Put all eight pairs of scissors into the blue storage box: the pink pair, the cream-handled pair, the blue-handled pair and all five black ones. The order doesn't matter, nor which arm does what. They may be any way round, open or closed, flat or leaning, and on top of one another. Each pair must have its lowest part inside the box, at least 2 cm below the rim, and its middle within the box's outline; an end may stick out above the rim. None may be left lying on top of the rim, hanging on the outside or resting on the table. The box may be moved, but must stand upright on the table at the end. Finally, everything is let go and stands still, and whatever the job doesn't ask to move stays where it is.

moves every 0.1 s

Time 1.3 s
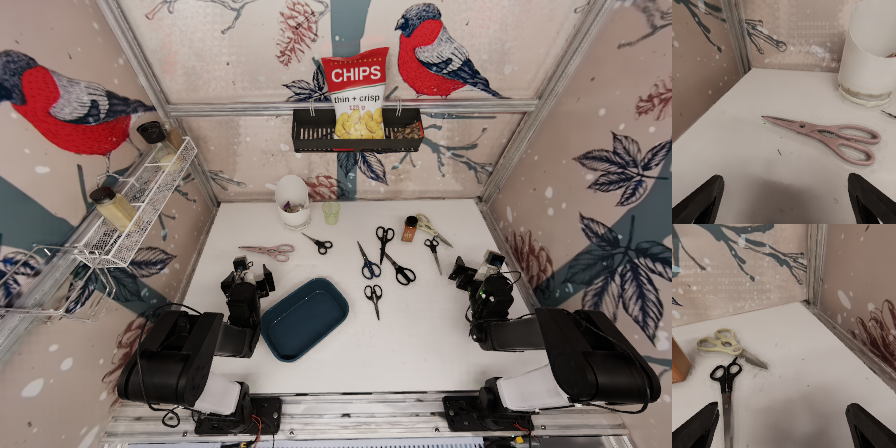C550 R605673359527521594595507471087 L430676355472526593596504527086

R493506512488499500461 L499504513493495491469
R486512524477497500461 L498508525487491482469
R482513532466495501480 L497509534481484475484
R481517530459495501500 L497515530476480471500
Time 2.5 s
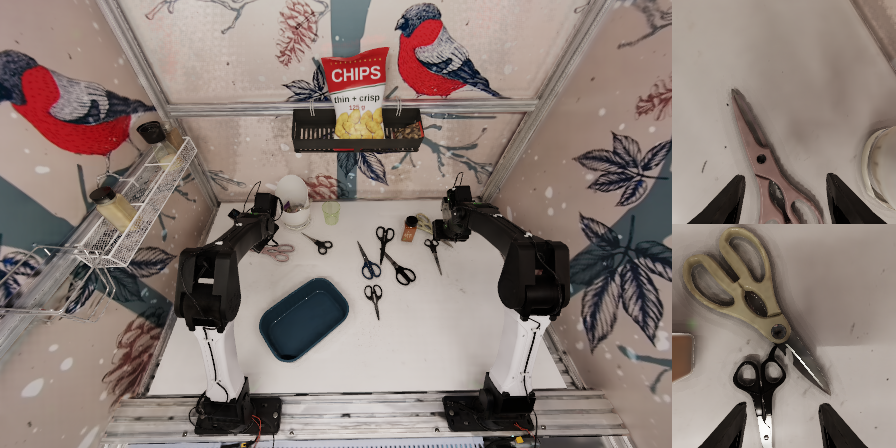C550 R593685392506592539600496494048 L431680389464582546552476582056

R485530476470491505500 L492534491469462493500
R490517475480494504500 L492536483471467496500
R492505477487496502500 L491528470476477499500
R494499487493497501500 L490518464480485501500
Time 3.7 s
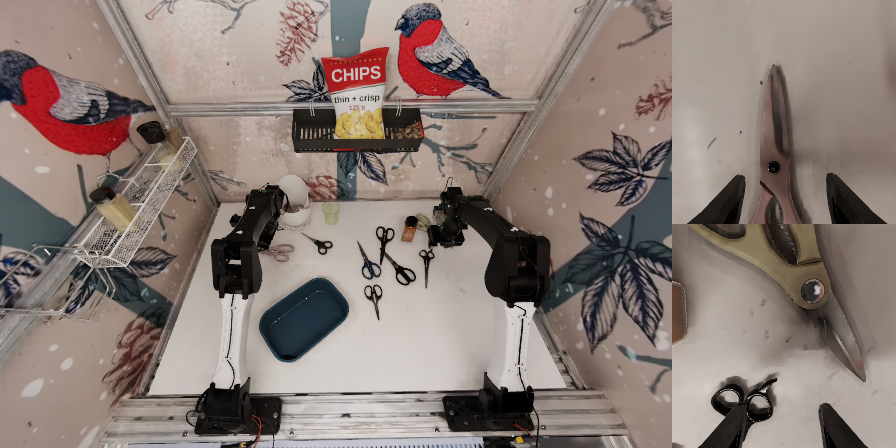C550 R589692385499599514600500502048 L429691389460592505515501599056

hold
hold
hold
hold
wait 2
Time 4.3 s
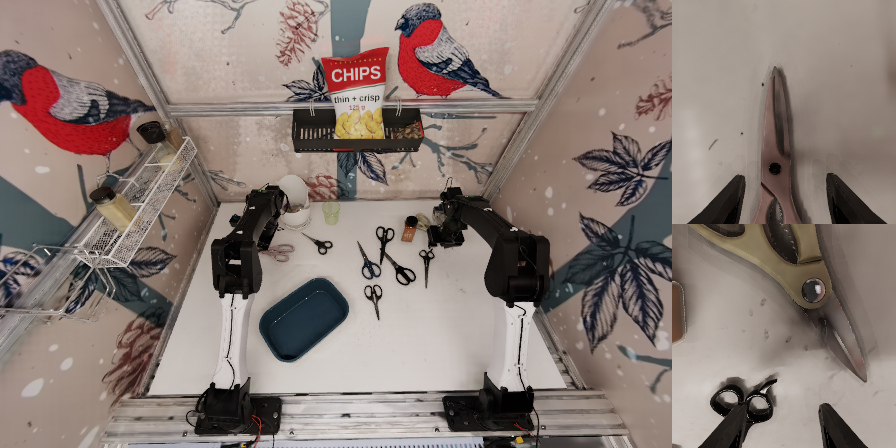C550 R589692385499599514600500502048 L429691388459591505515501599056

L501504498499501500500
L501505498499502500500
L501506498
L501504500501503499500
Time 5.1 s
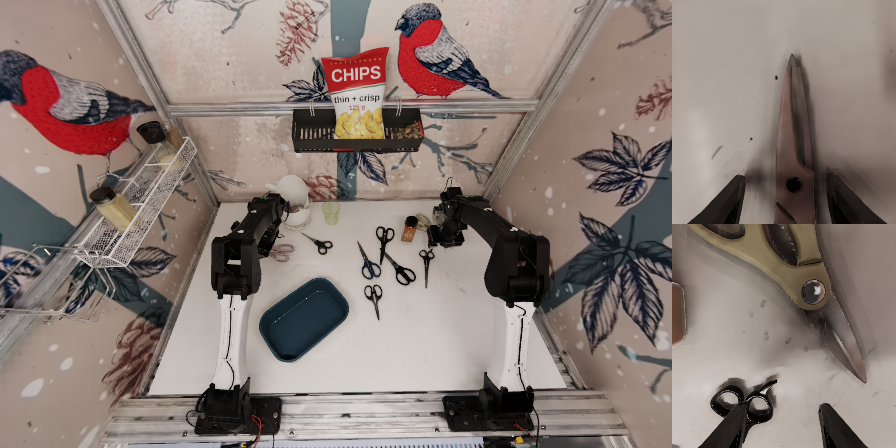C550 R589692385499599515600500502048 L429697385459591502516505599056

L502499505503503499500
L500500500500500500500
hold
hold
hold
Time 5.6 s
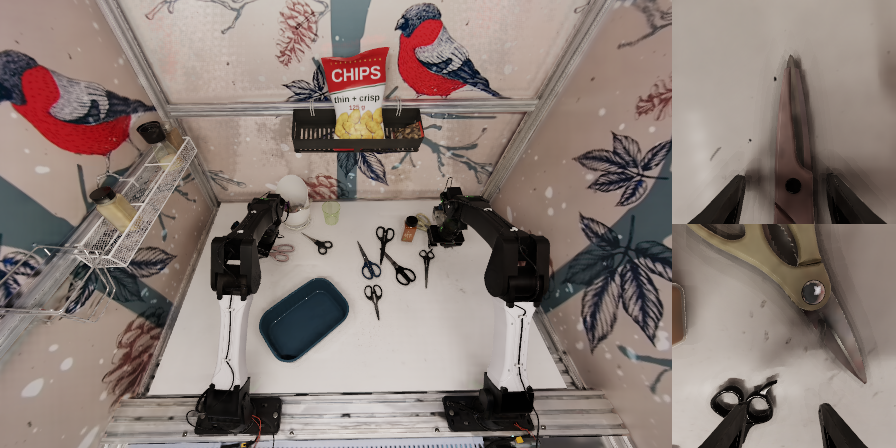C550 R589692385499599515600500502048 L429697385459591503516504599056

L500500500500500500460
L500500500500500500460
L500500500500500500464
L500500500500500500475
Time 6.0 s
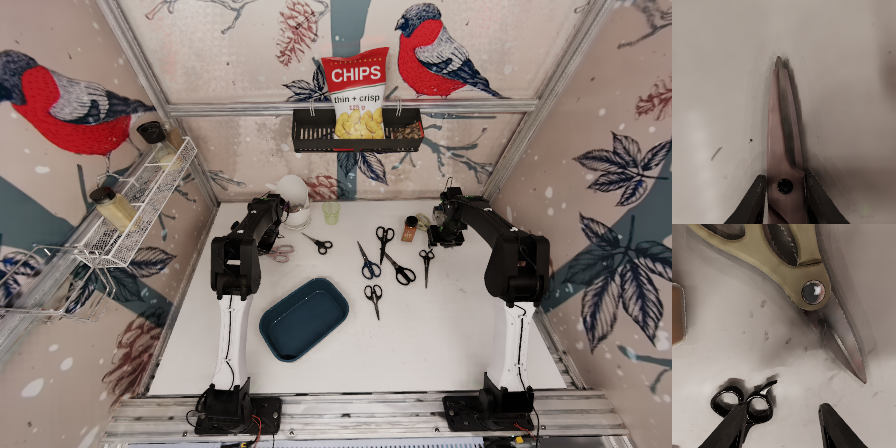C550 R589692385499599515600500502048 L429697385458591502516505599026

L500500500500500500475
L500500501500500500475
hold
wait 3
R492496489499505500500 L500480500
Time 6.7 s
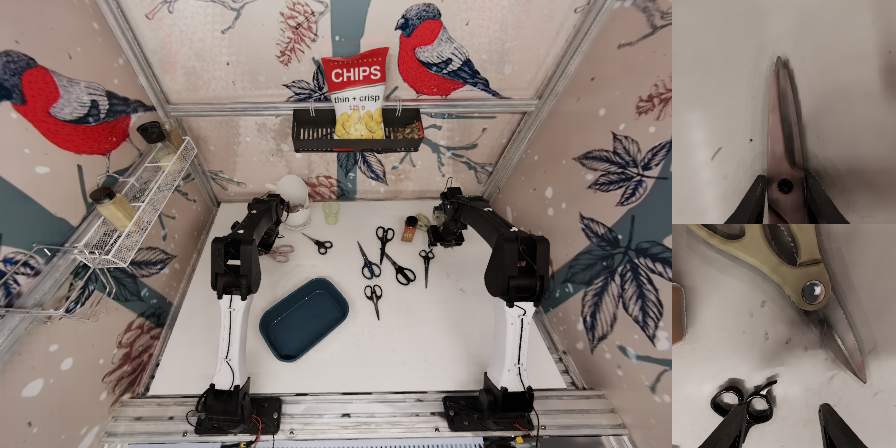C550 R589692385499599515600500502048 L429697385458591502516505599026

R484491479499510500500 L500461500
R475488468499516500500 L509442489499510497490
R469476465502520499500 L517432477496520494490
R476475477506519499500 L529440459493532492490
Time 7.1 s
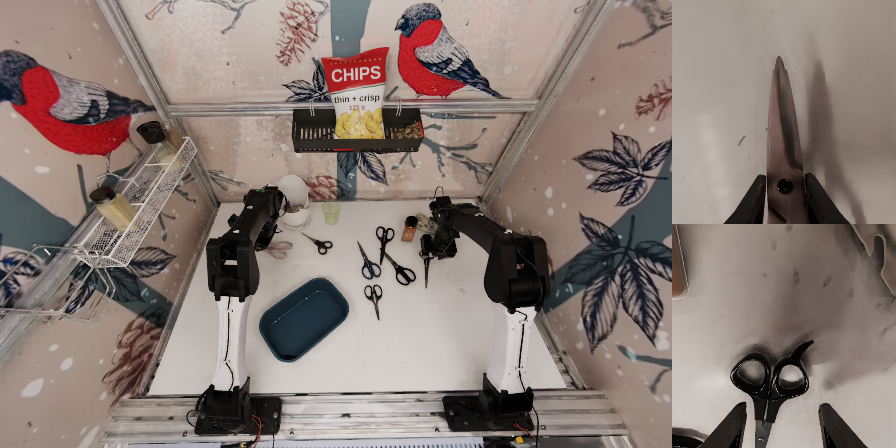C550 R581694375500600508600500491048 L430686382460592502524509597026

R485484486507517499500 L537443454495539489490
R496491495506512499500 L544455455497544488490
R501494498504508498500 L546465464501546488490
R504489501505505498500 L543474470503547488490
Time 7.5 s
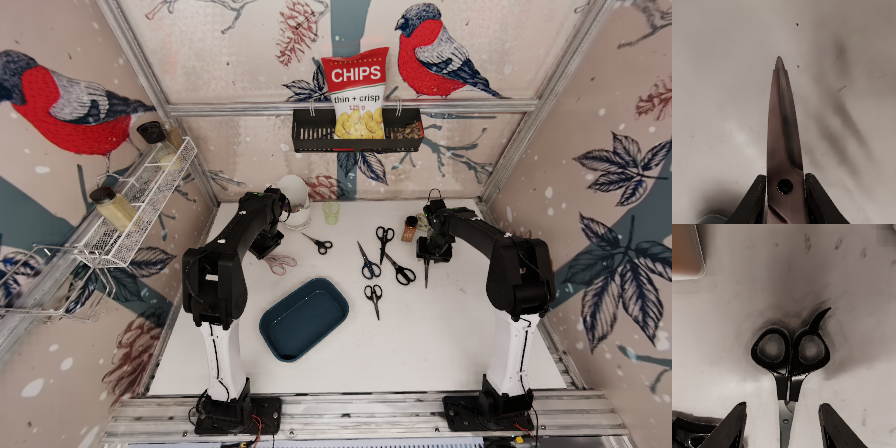C550 R577694372501599510598501481048 L440674364471595506560514579026

R504488502504504498500 L541478471504547489490
R503488500504503498500 L541476473507548489490
R503487499503502499500 L541475473509548490490
R502488499503501499500 L542475473510549490490
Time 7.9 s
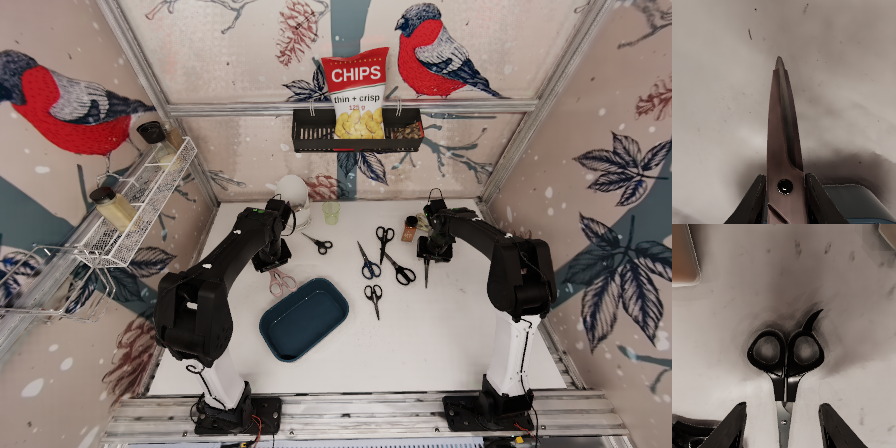C550 R578693372503599512598500479048 L451671351484598514589508545026

R501490500 L542475472511548491490
R501495499 L543476471512548492490
L544477468514548493490
R500503498 L546477465515548494490
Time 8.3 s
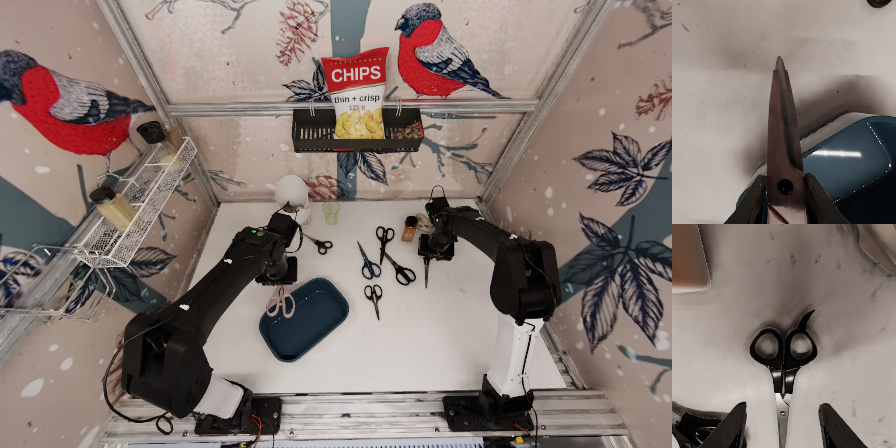C550 R578690373503599514598500478048 L461666338497597523600503501026

R499502499 L548478462517547495490
L544498467517544495490
L538518473517540496490
L526545488513527496490
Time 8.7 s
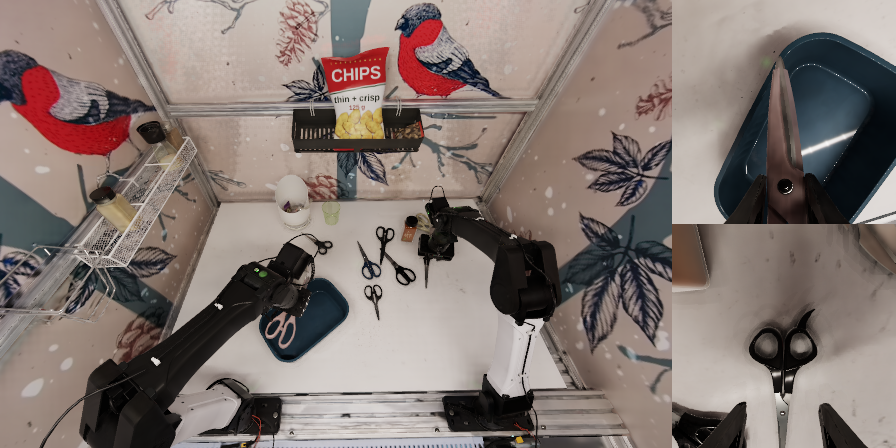C550 R578690373503599514598500478048 L471671323508595529591505460026

L520557503512516494490
L519553515512508492490
L521546520513505490490
L522530524513504489490
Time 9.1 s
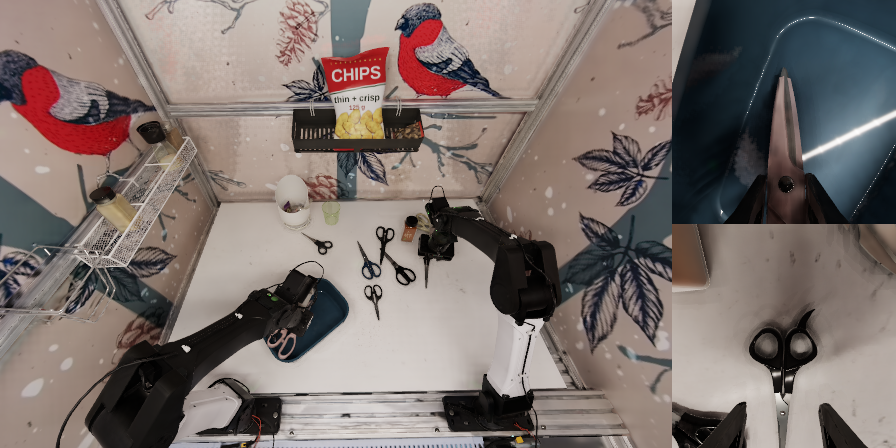C550 R578690373503599514598500478048 L471690321508596528588507453026

L519526519512504490490
L512518508506504493490
L508511500502504496490
L505507496500503497490
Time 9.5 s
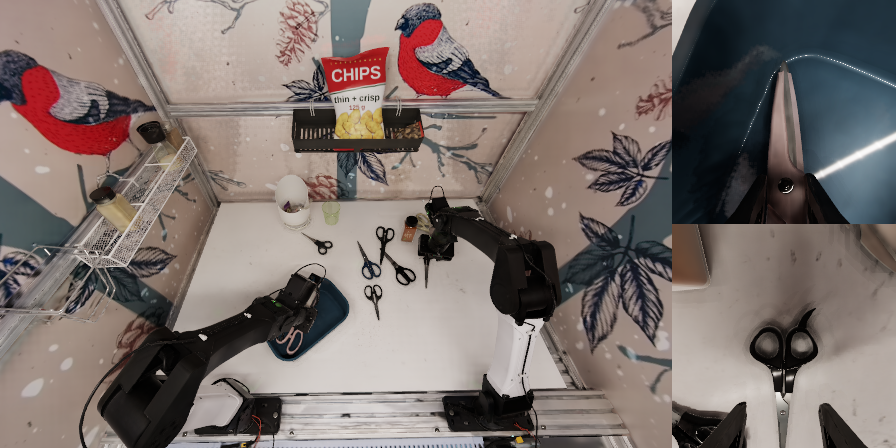C550 R578690372503599514598500478048 L475695327514591539588506454025

L504506494499504498490
L502506493498503498490
L502506492498503498490
L503505492498503498490
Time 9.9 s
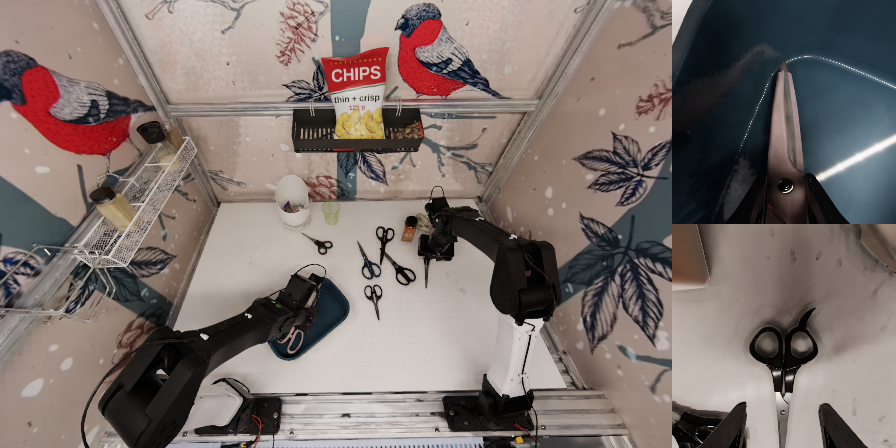C550 R578690372503599514598500478048 L476695328515590540588506453025

L502504492498503499490
L501503492497503499490
L501503493497502499490
R500504500 L501503493497502499490
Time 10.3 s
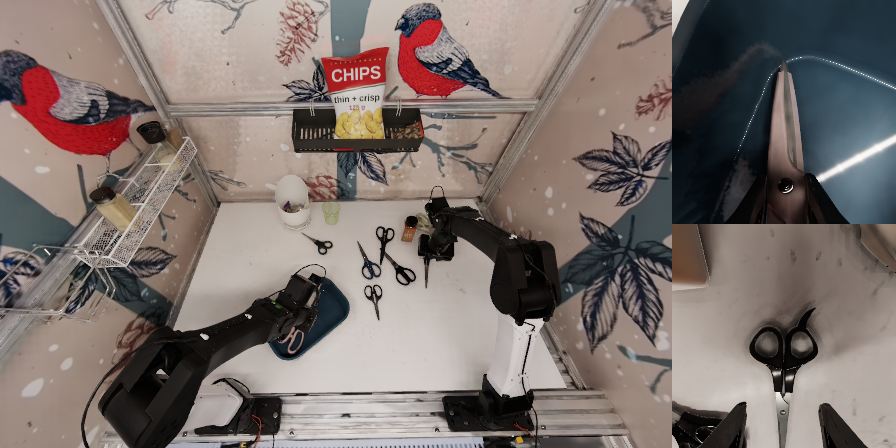C550 R578690372503599514598500478048 L476695328516590541588506453025

R500507499 L501503492497502499490
R500509498 L500503493497502500490
R500512497 L499503494
R500514497 L498502495
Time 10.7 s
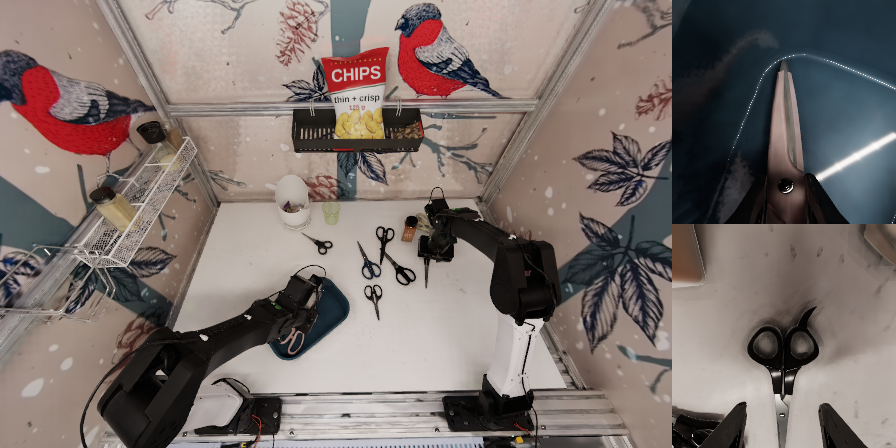C550 R578692372503599513598500478048 L477695327518590540587504451025

R500514497 L498502496
R499513498 L498502496
R499514498 L497502496
R499513498 L497502496
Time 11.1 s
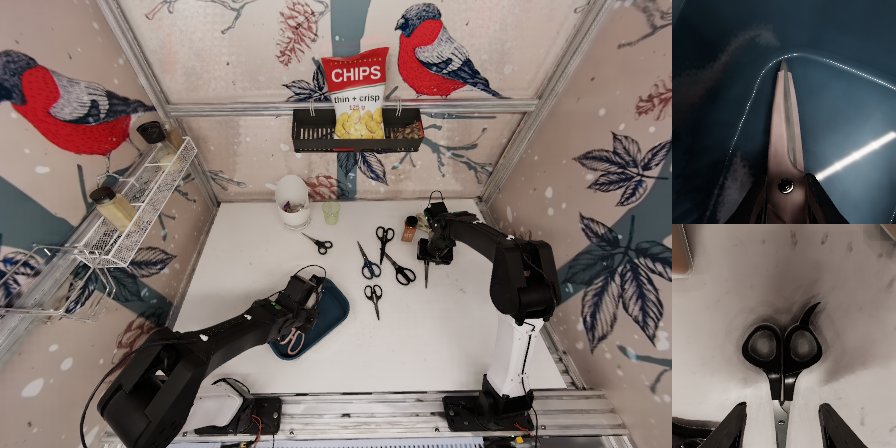C550 R578695371503599513598500479048 L477695327518590539587504451025

R500513499 L497502497
R500514498 L497502497
R500515498 L498502497
R500516498 L498502497
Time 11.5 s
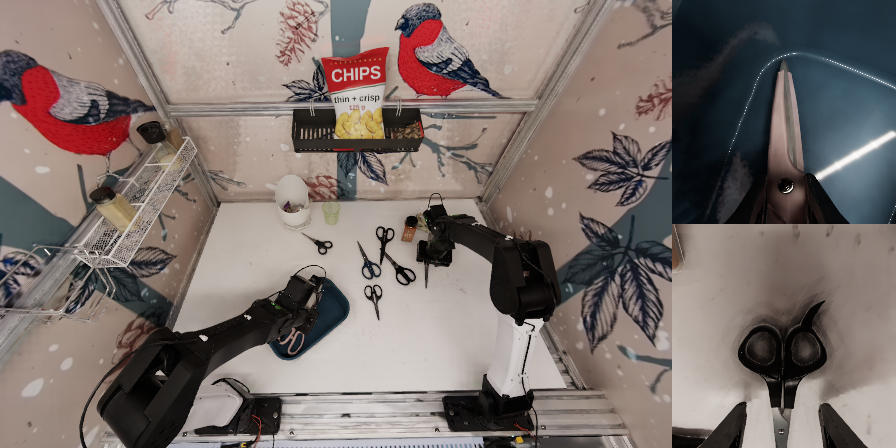C550 R578697371503599514598500479048 L477695327518590539587504451025

R500516498 L498502497
R500517498 L497502498
R500518497 L497502498
R500519496 L497502498
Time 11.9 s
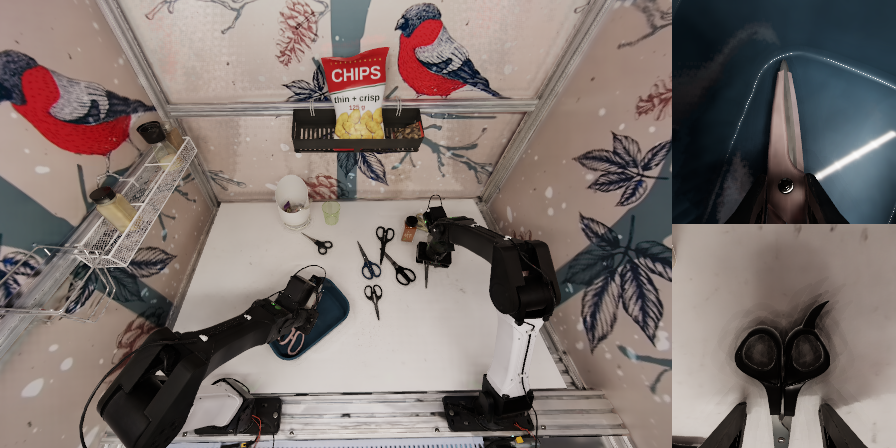C550 R578698371503599514598500479048 L477695327518590539587504451025

R500500500500500500500 L498502498
L498502498
L498502498
L497502498
R500501500500500500460 L497502498
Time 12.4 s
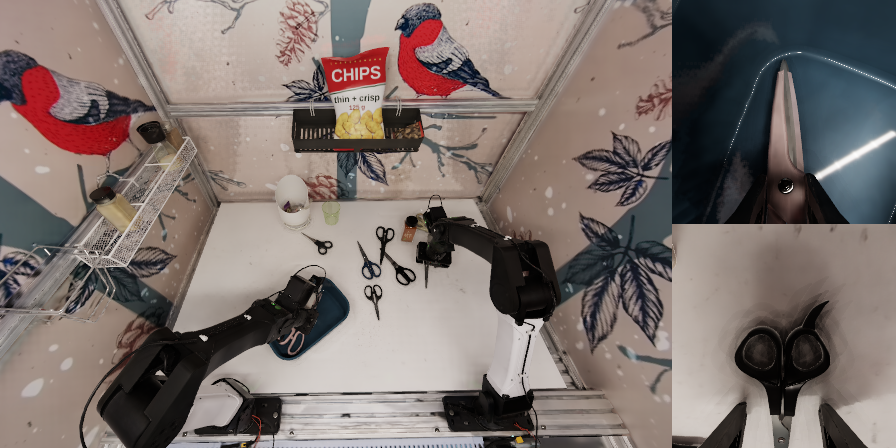C550 R578698371503599515598500479038 L477696327518590539587504451025

R500501500500500500460 L497502498
R500501500500500500473 L498502498
R500501500500500500484 L498502498
R500501500500500500484 L498502498
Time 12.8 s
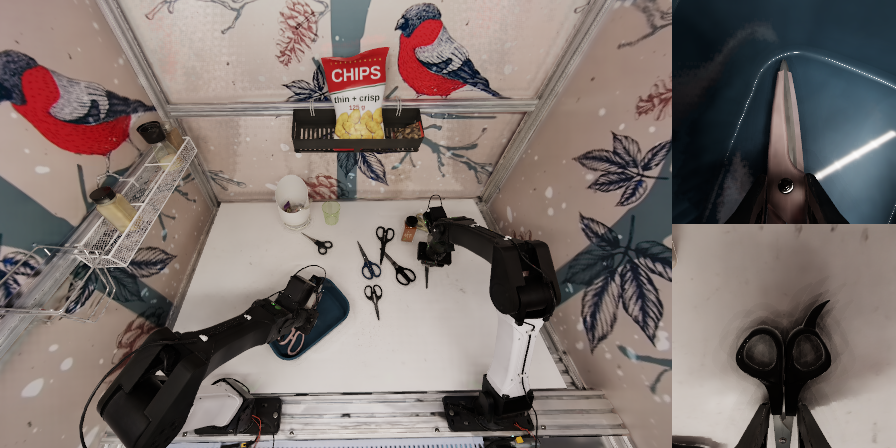C550 R578698371503599515598500479017 L477696327518590539587504451025

R500501500500500500484 L497502498
L497502498
L498502498
L498502498
L498502498
L497502498
L497502498
L497502498
L498502498
R496482496501501501490 L498501498499499501519
R491463493501502501490 L498501498499499501519
R472449480503505503490 L498483500500499501517
R500500500500500500490 L500500500500500500500
